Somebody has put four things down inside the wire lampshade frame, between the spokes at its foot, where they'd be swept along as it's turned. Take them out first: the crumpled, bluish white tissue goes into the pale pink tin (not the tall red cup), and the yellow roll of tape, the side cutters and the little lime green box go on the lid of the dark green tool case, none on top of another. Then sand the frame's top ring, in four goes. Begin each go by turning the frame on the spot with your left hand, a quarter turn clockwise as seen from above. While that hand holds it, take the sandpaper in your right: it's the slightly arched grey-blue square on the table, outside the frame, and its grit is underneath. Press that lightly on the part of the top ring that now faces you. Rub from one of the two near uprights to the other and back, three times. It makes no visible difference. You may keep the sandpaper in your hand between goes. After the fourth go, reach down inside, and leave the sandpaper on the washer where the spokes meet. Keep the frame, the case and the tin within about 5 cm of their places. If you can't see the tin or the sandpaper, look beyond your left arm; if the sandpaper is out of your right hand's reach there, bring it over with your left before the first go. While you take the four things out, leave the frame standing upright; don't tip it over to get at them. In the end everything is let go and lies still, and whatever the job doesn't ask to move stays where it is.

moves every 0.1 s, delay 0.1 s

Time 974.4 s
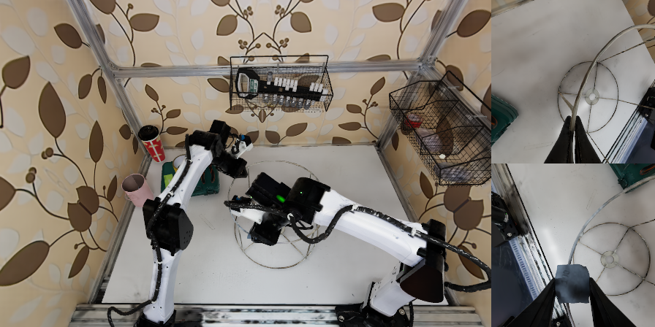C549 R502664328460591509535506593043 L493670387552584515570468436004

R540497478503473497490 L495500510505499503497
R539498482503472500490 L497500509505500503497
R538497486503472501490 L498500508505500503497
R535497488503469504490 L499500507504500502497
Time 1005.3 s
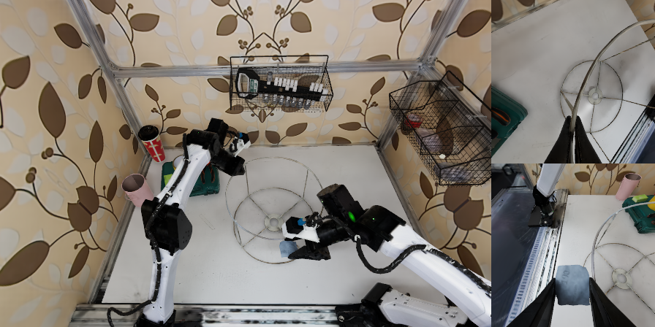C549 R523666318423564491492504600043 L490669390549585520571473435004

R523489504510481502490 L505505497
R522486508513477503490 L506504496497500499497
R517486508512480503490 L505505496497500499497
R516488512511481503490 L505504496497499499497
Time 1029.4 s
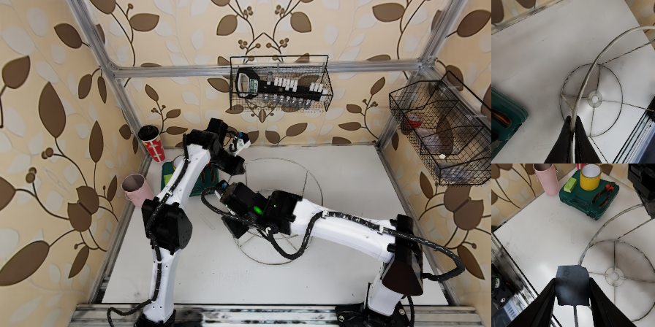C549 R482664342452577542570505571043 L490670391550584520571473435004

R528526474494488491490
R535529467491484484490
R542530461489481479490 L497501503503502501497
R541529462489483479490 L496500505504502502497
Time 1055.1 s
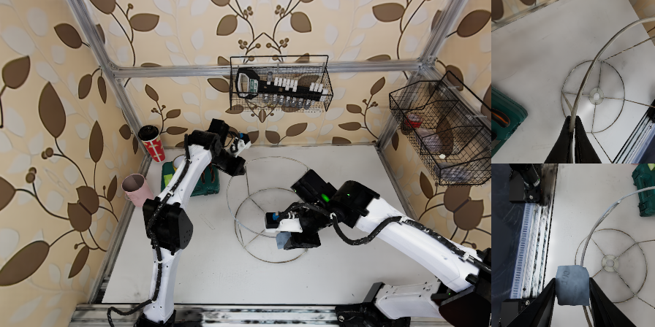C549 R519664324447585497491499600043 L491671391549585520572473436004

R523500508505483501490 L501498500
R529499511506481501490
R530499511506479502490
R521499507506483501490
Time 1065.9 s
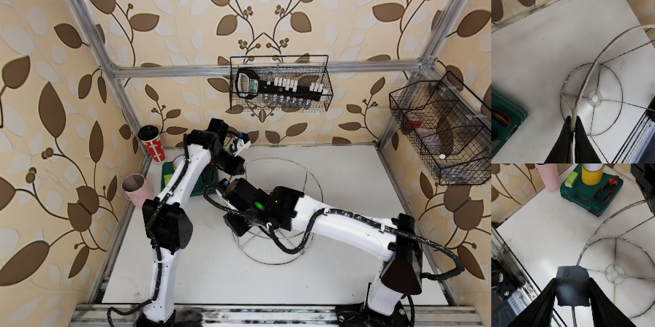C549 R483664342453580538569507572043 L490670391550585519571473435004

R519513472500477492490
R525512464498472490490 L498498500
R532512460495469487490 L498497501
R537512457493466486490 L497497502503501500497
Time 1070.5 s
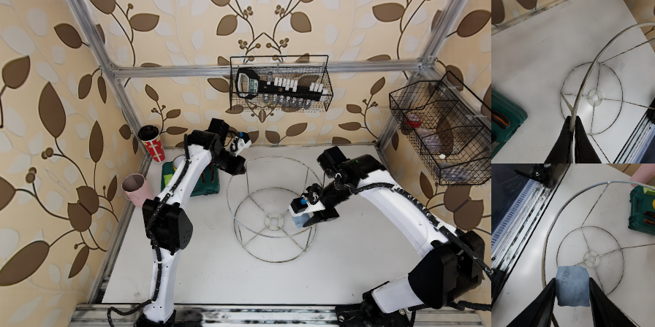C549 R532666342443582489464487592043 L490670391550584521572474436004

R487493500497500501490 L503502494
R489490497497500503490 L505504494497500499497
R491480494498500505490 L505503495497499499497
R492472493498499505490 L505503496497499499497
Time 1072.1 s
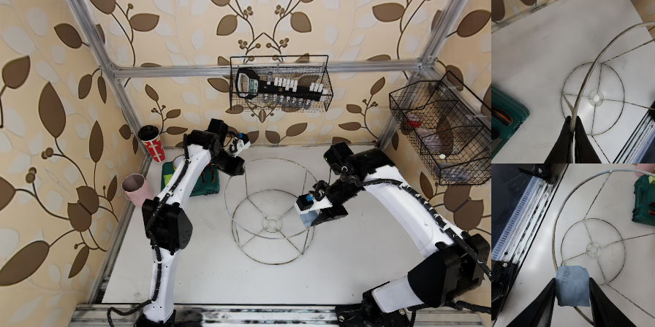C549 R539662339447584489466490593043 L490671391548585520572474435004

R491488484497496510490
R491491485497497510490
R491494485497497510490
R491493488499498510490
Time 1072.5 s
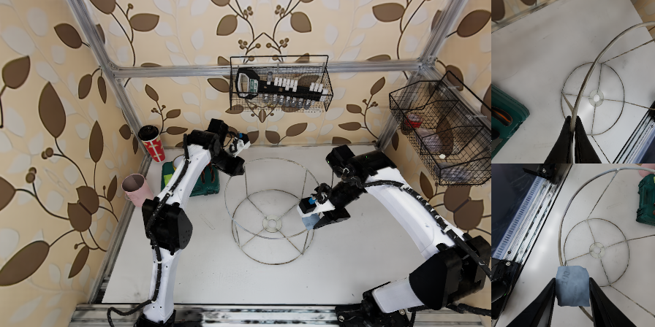C549 R540664338446583487464491593043 L490671391548585520572474435004

R491493488498498509490
R492496489497498508490
R492499489497497507490
R493499489497497506490
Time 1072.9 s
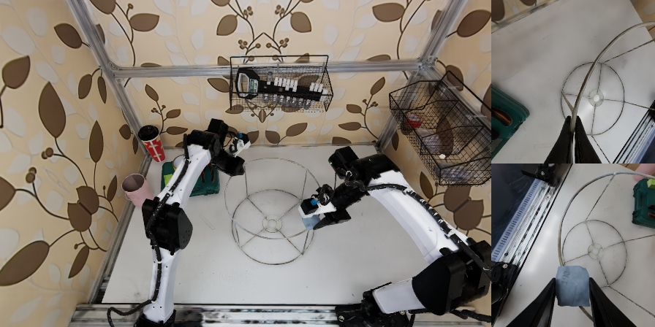C549 R540664337443581489466489593043 L490671391549585520572474435004

R493501489497497505490
R494503490496497504490
R494503490496497504490
R494502491496497504490
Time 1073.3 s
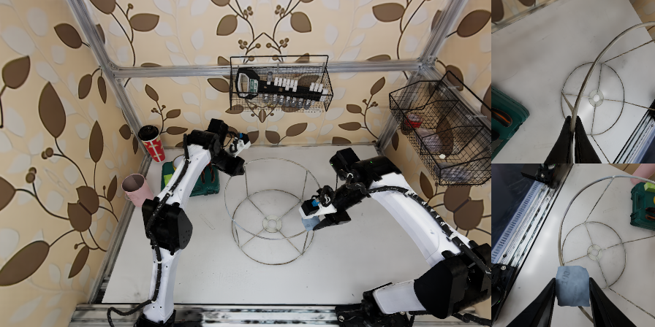C549 R539664337442581490466487593043 L490671390549585520571474435004

R494502491496497503490
R495502491496497503490
R494502491496497503490
R494502491496497503490
R495502491496497503490
R495502491496497503490
R494500490492500503490
R494498490488504503490
R484498487488511503490
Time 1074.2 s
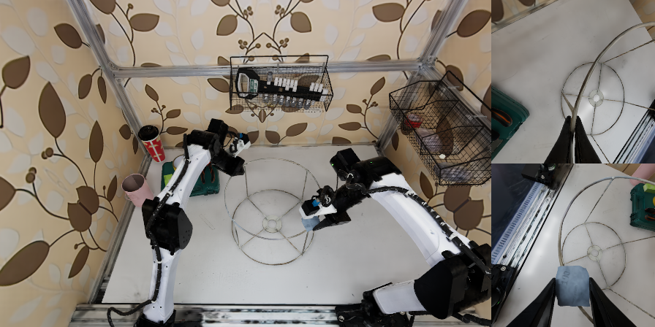C549 R539664337441580489466488593043 L490671390549585519571474435004

R475498484488517503490
R465497481490518504490
R460496482492517506490
R458494486492517509490 L502500502499497499497
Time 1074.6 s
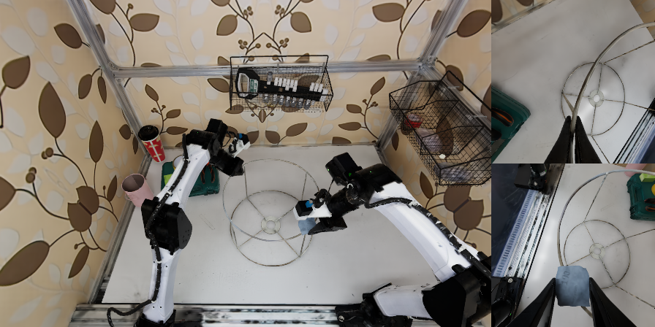C549 R535664333441581494480493598043 L489671390549585519570475433004

R456494490492517511490 L503500502499496499497
R454492495494517512490 L503500502499495499497
R452490499495517514490 L504500501498495498497
R453488504497518514490 L505500501498496498496
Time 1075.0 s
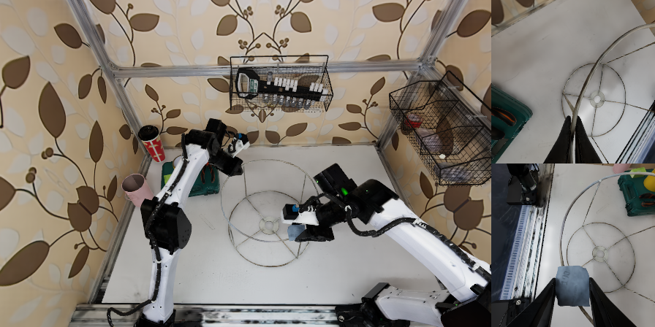C549 R526664329439579501497497600043 L488670391548585519569476432005

R453487507499518515490 L506500499498496498496
R455485510501519514490 L506501498498497498496
R455484513502520515490 L506501497497498498496
R458484512502520513490 L505502495
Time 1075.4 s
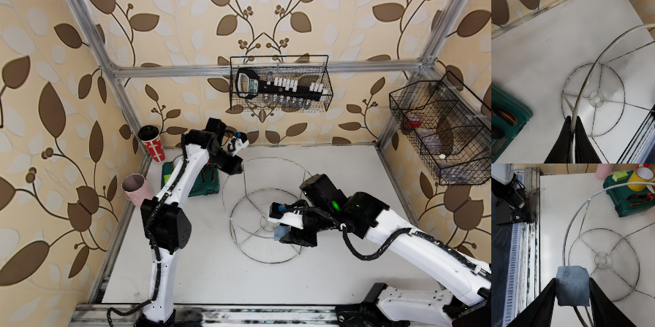C549 R517664329436576512515497599043 L488670392549585521572475435004

R457484512502519513490 L505502494
R456484513501518512490 L505502493
R455484514501517512490 L505502493
R457483514500517511490 L504502493499504501497
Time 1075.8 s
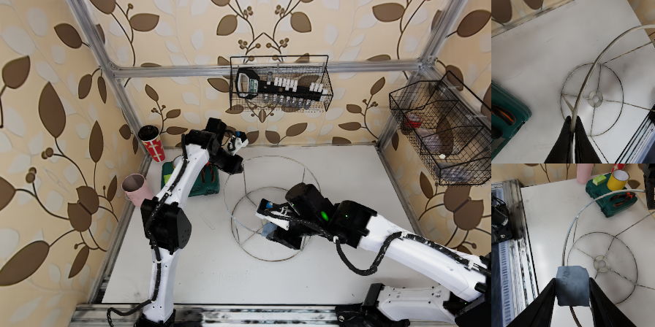C549 R509664332438574526534495594043 L489670393549584522574474438004

R460486515499517510490 L504503492499504501497
R462487517498518508490 L504503491498505501497
R464488518497518507490 L504503491498505501497
R464489521497519506490 L504503490498505501497
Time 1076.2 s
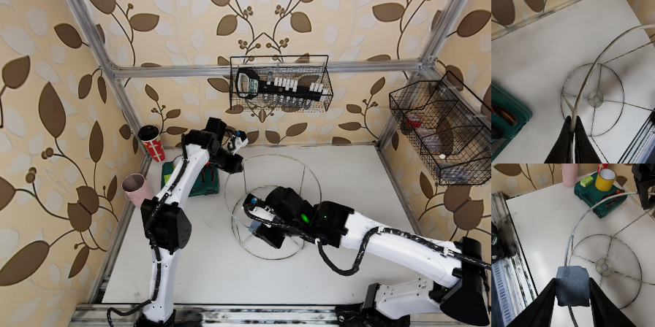C549 R500664335443574535549496587043 L489670393548584524574475438004

R467490523496520505490 L504503490498505500497
R469489523496519505490 L503503491498504500497
R474488521496516505490 L503503490498505500497
R479489517497513505490 L501503492498504501497
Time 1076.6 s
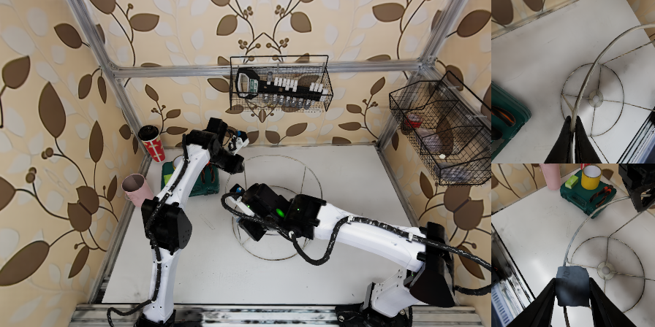C549 R492664342451576543564499576043 L490670392549584523574474438004

R485489510498509505490 L499501494499504501497
R486489508499506505490 L496500499
R486489506499503505490 L495499502
R484489507499502505490 L495498503
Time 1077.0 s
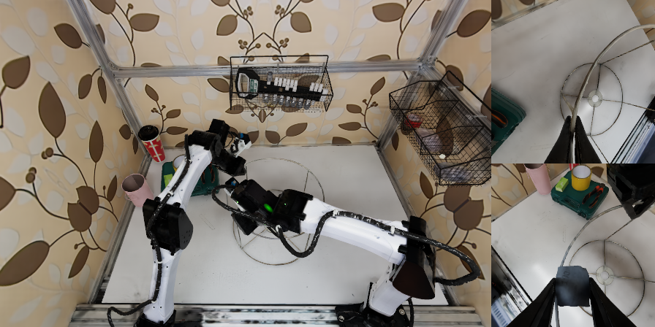C549 R488664346455577546572500570043 L491671390549585519572472436004

R484489505499501505490 L495498504
R485489503499501505490 L496498505
R489491498498499504490 L497498505
R491493494497497503490 L498499505
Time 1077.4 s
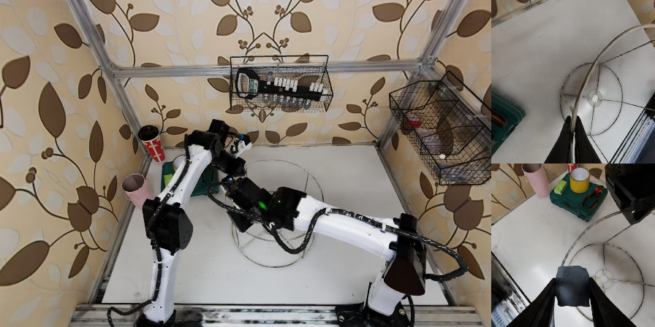C549 R486664348456577547573501568043 L491670389550585518570473434004

R492496492497496502490 L498501504
R492496492497496502490 L498502504
R492496493497496502490 L498503504
R493497494497496502490 L498502504
R492497494497496502490 L498502503
R500500500500500500490 L499502503
L499502503
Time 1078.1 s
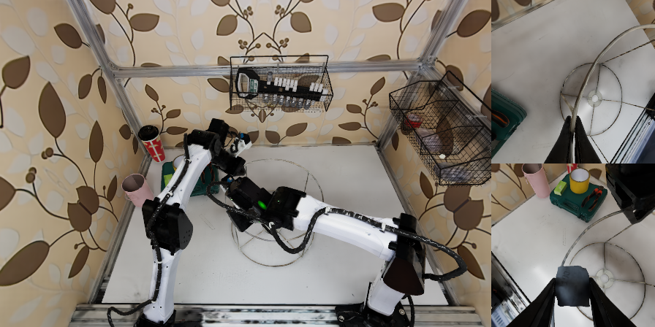C549 R486664348456576547573501568043 L491670389550585518570473434004

L499502503
R499500498 L500503502
R498500498 L500503501
R498500498 L500502501
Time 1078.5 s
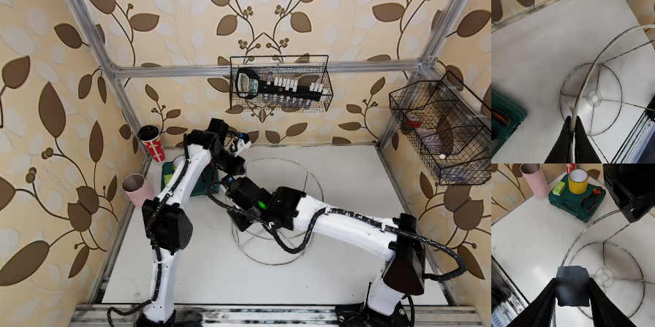C549 R486664349456576548574500568043 L491670390550585519571473435004

R498500498 L500503500
R498500498 L500502500
R498500498 L500502501
R498500498 L500502500
R498500498 L500502500
R498500498 L500502500
R498500498 L500502500
R499500498 L500502500
L500502500
L500502500
L500502500
L500502500
L500502500
L500502501
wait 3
R500496500
R500493500
R495493496497495499490
R491493492493490499490
R491494493494491499490
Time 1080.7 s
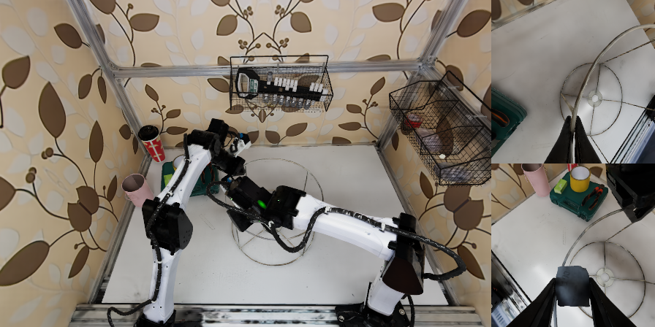C549 R485664348456578544572501569043 L491670390550585519571473435004

R492494493497494500490
R493494493499497500490
R492494493
R491494493
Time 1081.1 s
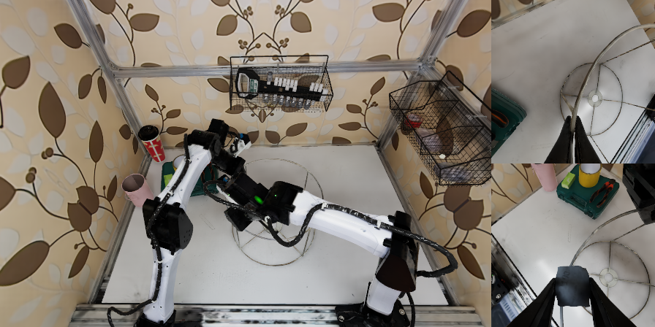C549 R484664346455580538569504573043 L491671390550585518571472435004

R492494494
R493494495
R494497496
R495499496
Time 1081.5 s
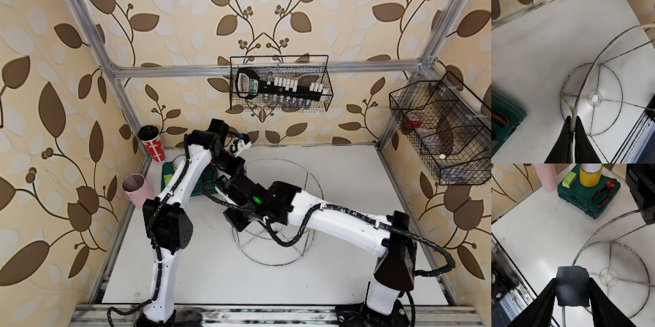C549 R483664346455581538568504573043 L491671390550585518571473435004

R495501496
R495502497
R496502496
R496502496
R497502496
R497501496
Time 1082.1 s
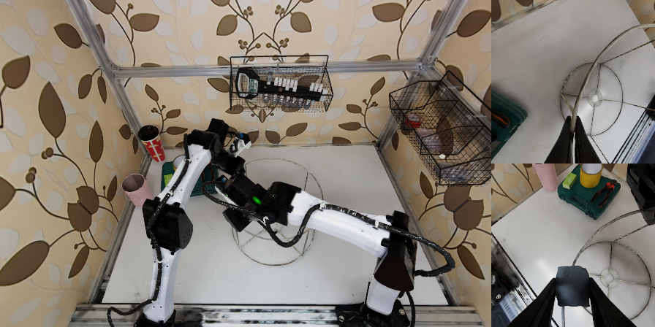C549 R483664346454580539568504573043 L491670390550585519570473434004

R497501495
R498501495
R498501496
R498501496
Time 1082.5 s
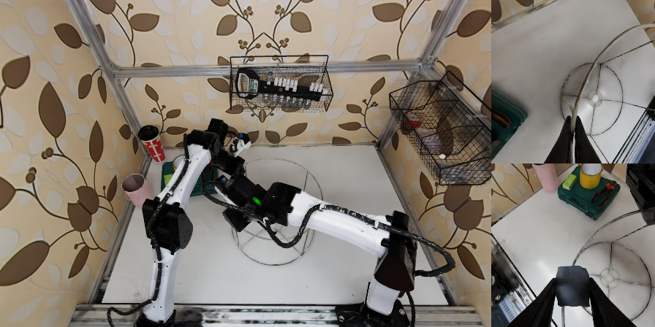C549 R483664346454580539568503573043 L490670390550585519571473434004

R498501496
R498501496
R501507486497493497490
R504514477495488494490
R511514469495482492490
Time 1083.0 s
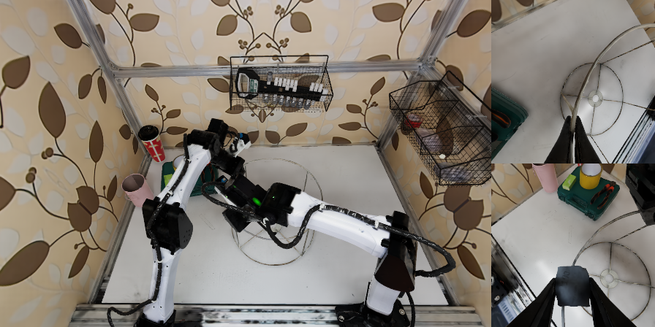C549 R483664346454579540568503573043 L490671390550585519571473435004

R517515462494478490490
R522514458492475489490 L501498501
R528514456491474487490 L502498502
R531513457491475486490 L501497503503501499497
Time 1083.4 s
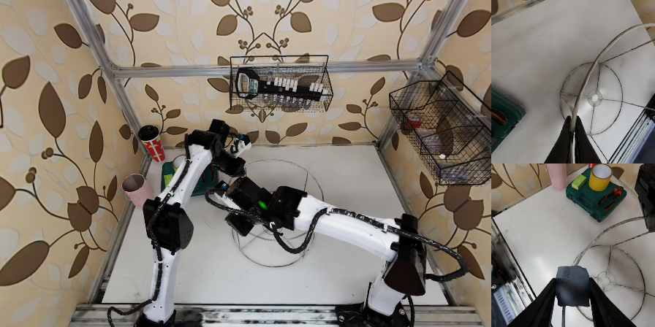C549 R484664342450579535557499582043 L491671389549586517572472436004

R534512461492476486490 L500497504503501499497
R537511464493478488490 L499497504503501499497
R538509468494479490490 L498498504503501500497
R541508472495481492490 L498499503
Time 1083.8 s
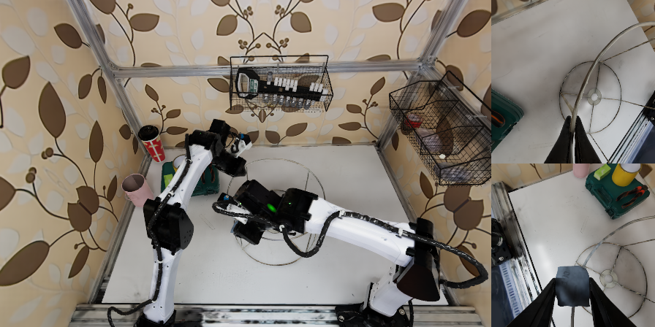C549 R489665334448582524539498592043 L492671389550585517572471437004

R542507477495484492490 L497498503503501500497
R536507484496488492490 L497498503503502500497
R534507488497491492490 L497497502503502501497
R531504495498493494490 L498496501503502501497
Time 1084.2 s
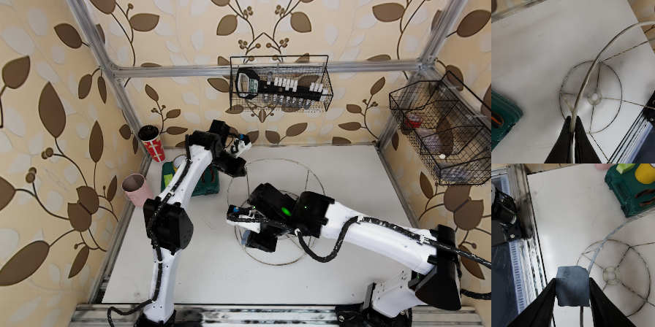C549 R495665327447584513523499597043 L491672389550585517572470437004

R532504496498495494490 L498496501503502501497
R532504497498496493490 L499496501503502501497
R528504498499498493490 L499497500
R527504500499499493490
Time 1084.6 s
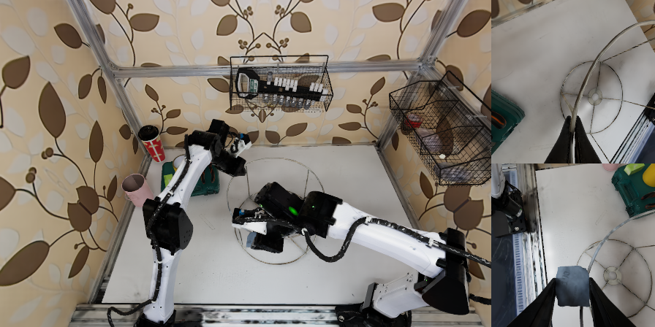C549 R499665325446583509516500599043 L491671390550584519571472436004

R527504502499500494490
R529503503499501494490
R528503504500502493490 L499502499
R526504505500504493490 L499502498
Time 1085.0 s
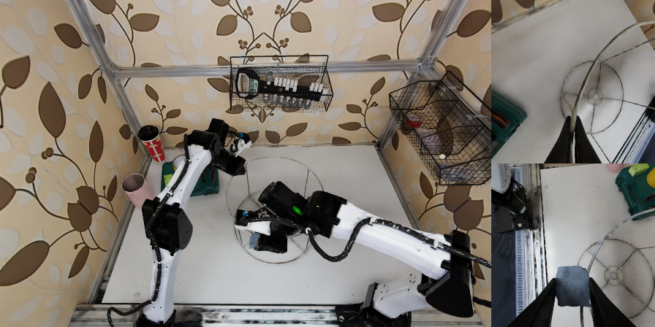C549 R501665324445583507512500599043 L491670390550584520571473435004

R524504507500505493490 L500502498
R522503508501506493490 L500502498
R522504508500506493490 L500502498
R522504508501506493490 L500502498
R522503508501505493490 L500502498
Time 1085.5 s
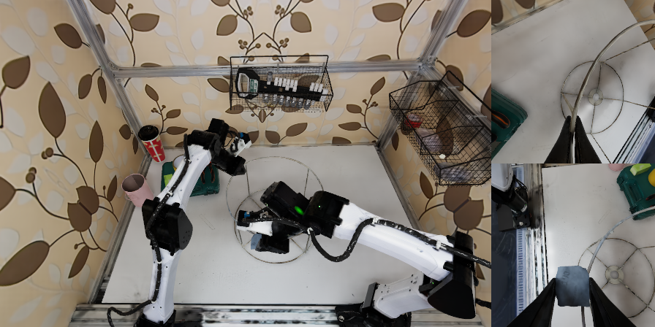C549 R501665324445583506511500599043 L491670390550584520571473435004

R521503506501505493490 L500502498
R518504505500504493490 L501502497
R516504505500504494490 L501502496
R514504505501504494490 L501502496
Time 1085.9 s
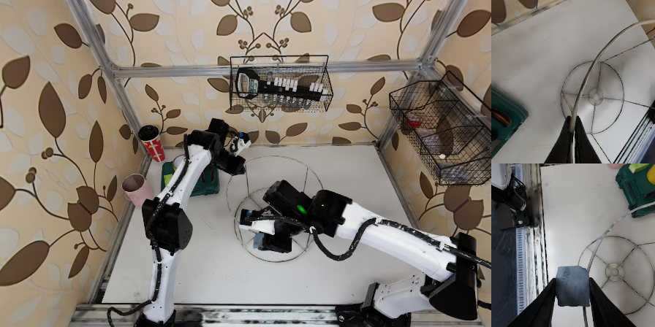C549 R503665324445584506512500599043 L491670391549585521572474436004

R513504504500504494490 L501502496
R513504504500504494490 L501502496
R513504504501504494490 L501502496
R513504504500503494490 L501502496
R518502505501499492490 L501502496
R524499507501494490490 L500502496
R529499505501491490490 L500502496
R532500503501488490490 L500502496
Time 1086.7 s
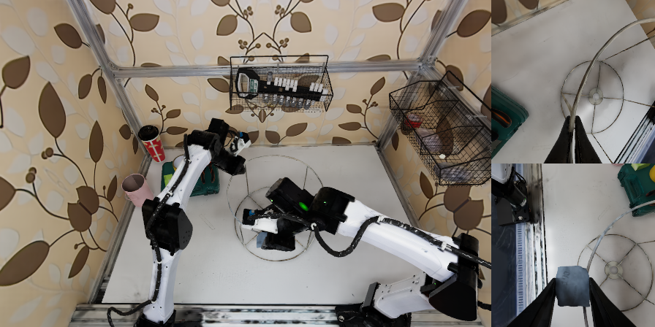C549 R506664325448585505509500600043 L491670391549584521572474436004

R531503503502487492490 L500502495
R529503499503486494490 L500502496
R522504497502489496490 L500502496
R518504496502490497490 L501501497
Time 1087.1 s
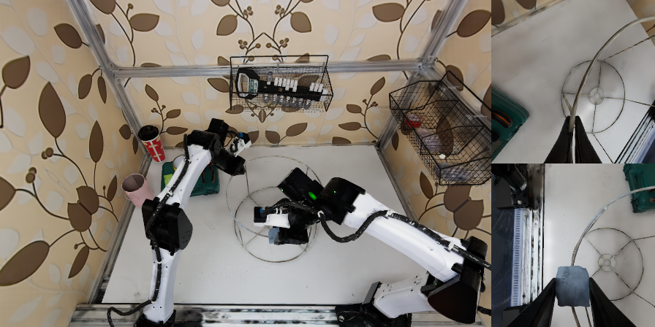C549 R515663327452587502500497600043 L491670390549585520571475434004

R514504497501490498490
R513505497501491498490
R513505497500492498490
R510505496500493498490
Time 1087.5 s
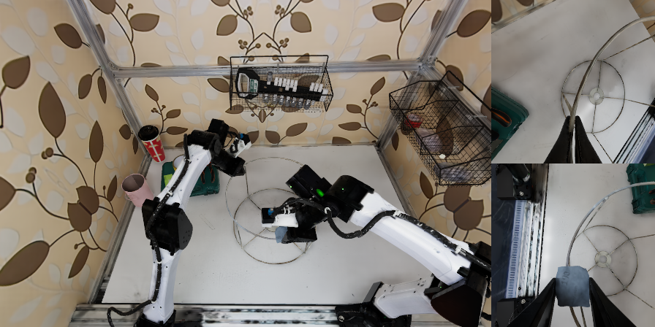C549 R519663328451587501494495600043 L490671390549585519571474434004

R509506497499494497490 L502499501
R509506497499494497490 L502499501
R511506498499494497490 L502499501
R510506497499495497490 L502499501
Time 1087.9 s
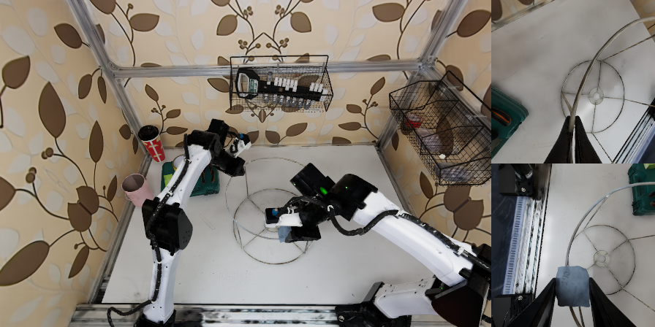C549 R521663329451587500490494599043 L490671390548585519571474435004

R508506497499496497490 L502499501
R506506496499497497490 L502499501
R505506496499498497490 L502499501
R505506496499498497490 L501499501
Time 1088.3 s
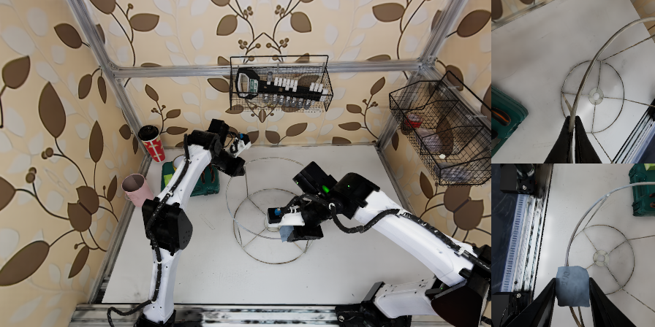C549 R522663329451587500488494599043 L490671390548585519572474435004

R504506496499498497490 L501499501
R504506496499498497490
R503506496498499497490
R503506496498499497490
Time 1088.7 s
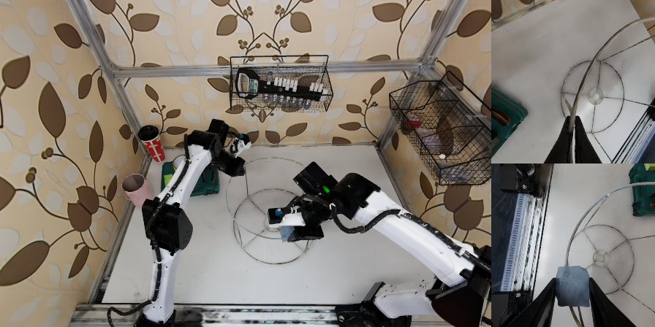C549 R522663329451587500488493599043 L490671390549585519572474435004

R503506496498499497490
R503506497498499497490
R503505497498499497490
R503505497498499497490
R503505497498499497490
R503505497498499497490
R507504494499495498490
R511502490499492499490
R517502492499488500490
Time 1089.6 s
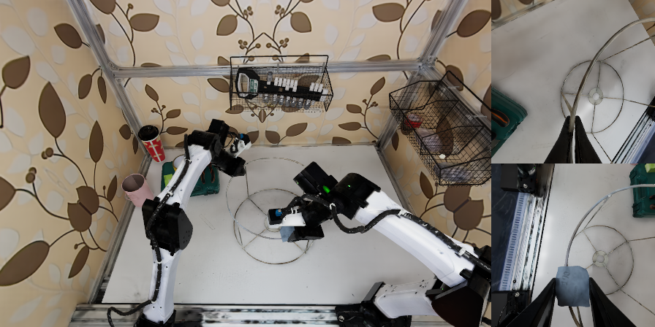C549 R522663329450587500486492599043 L491671390549585519571473435004

R522503494499485502490
R524503497499484504490 L499499502
R523503499499483506490 L498500502
R521503501499485507490 L497500501
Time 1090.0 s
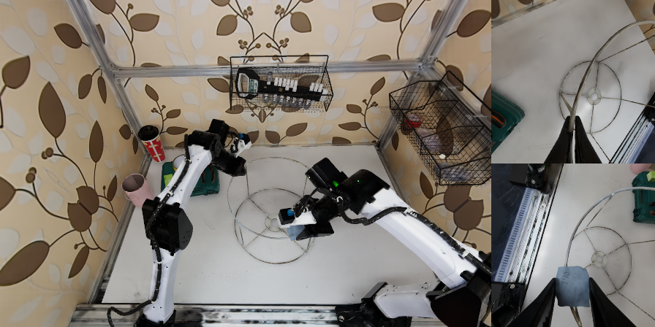C549 R528663330447585495476490597043 L491670390550584519572471436004

R517504502499486508490 L497500501
R510504503499488509490 L496501502
R505503504499489508490 L496501502
R504503505500492506490 L496501502
